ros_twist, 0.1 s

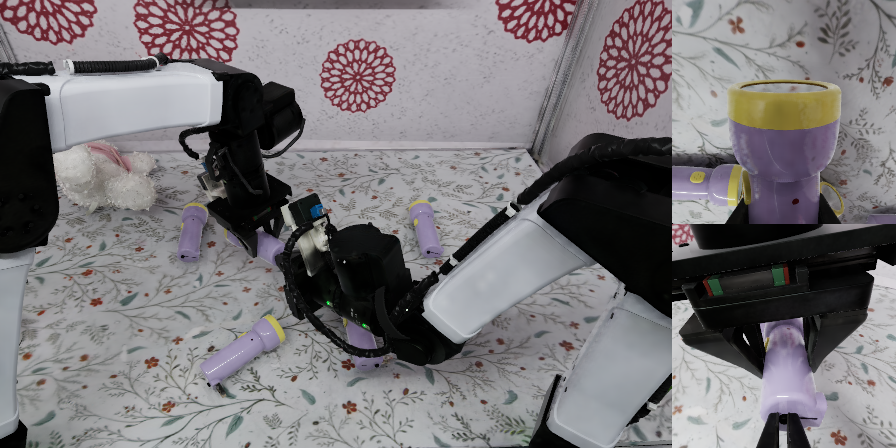R 267 5 119, 72 63 -28, 65 -76 -6, 5. L 314 42 113, 2 -10 -99, 67 -73 9, 36. Camera -190 -38 574, 76 -5 -65, -5 -100 1

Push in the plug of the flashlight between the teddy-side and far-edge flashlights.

right_twist: {linear: {x: -0.034, y: 0.036, z: 0.004}, angular: {x: 0.00, y: -0.01, z: 0.07}}
right_gripper: {position: 0.003}
left_twist: {linear: {x: 0.008, y: -0.010, z: -0.002}, angular: {x: 0.02, y: 0.04, z: 0.00}}
left_gripper: {position: 0.000}
